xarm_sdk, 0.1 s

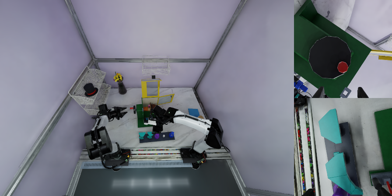R 155 20 149, -11 43 -90, 98 -9 -16, 68. L 315 256 168, 52 -80 -31, 57 6 82, 37. Camera -126 80 892, 62 -2 -78, -2 -100 1
right.set_servo_cartesian([155.0, 19.8, 148.6, -169.9, -24.1, 80.9])
right.set_gripper_position(610)
left.set_servo_cartesian([315.1, 256.3, 168.3, 110.6, 29.3, 43.4])
left.set_gripper_position(332)

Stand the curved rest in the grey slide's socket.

right.set_servo_cartesian([144.4, 17.3, 140.6, -175.7, -16.2, 87.8])
right.set_gripper_position(590)
left.set_servo_cartesian([315.1, 256.0, 168.3, 110.6, 29.3, 43.3])
left.set_gripper_position(341)
